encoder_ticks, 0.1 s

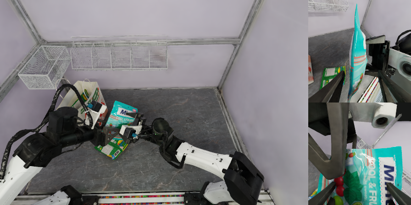R joints 51 80 48 37 -15 -38, 251 69 317, 41 91 8, 69 -36 63, 81. L joints -34 56 72 -49 16 -9, 215 104 337, 52 -68 -52, -65 -71 28, 74. Camera -112 -59 881, 64 -1 -77, -2 -100 0
2628,2955,2590,2466,1878,1612,81,1659,2681,2869,1493,2227,1943,74

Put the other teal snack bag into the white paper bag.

2628,2956,2589,2473,1878,1614,74,1639,2698,2837,1572,2194,1926,74
